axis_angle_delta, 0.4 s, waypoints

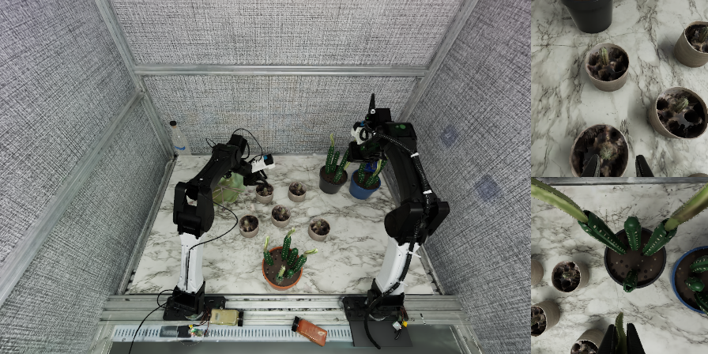R 462 -262 269, 43 18 -88, 9 -98 -16, 9. L 442 71 161, 5 -71 -70, -100 -7 0, 28. Camera -134 70 876, 64 0 -77, 0 -100 1

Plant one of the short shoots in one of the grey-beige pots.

right position: 2.9 11.9 -5.5; rotation: -0.62 -0.47 0.63 8.0; gripper: 0.5
left position: 0.0 0.0 0.0
